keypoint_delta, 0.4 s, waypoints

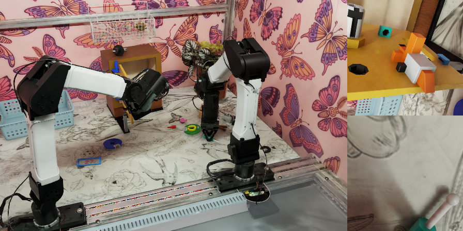R 137 697 1025, 0 100 -1, -12 -1 -99, 37. L -149 522 975, -30 46 83, 44 84 -31, 3. Camera 715, 0 51 86, 100 0 0

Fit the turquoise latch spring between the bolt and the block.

R500500499495500463504500536 L500500500502504499498497501
